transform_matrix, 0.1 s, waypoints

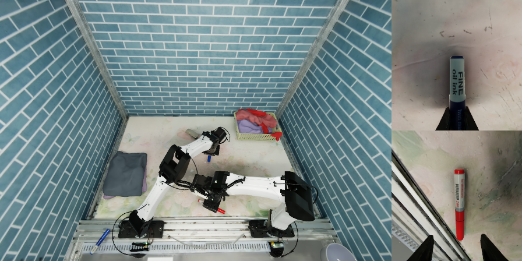R 101 -24 79, -1 2 -100, 91 -42 -2, 56. L 421 -43 23, 32 -6 -94, -18 -98 0, 17. Camera -125 69 895, 64 -2 -77, -1 -100 2
right matrix: 0.421 0.907 -0.014 0.101 0.907 -0.421 0.023 -0.024 0.015 -0.022 -1.000 0.079; gripper: 0.056
left matrix: 0.929 -0.182 0.321 0.421 -0.171 -0.983 -0.062 -0.043 0.327 0.003 -0.945 0.023; gripper: 0.017

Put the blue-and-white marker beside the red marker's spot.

right matrix: 0.423 0.906 -0.010 0.100 0.906 -0.423 -0.012 -0.029 -0.015 -0.004 -1.000 0.076; gripper: 0.057
left matrix: 0.931 -0.172 0.321 0.423 -0.166 -0.985 -0.044 -0.037 0.324 -0.013 -0.946 0.020; gripper: 0.000
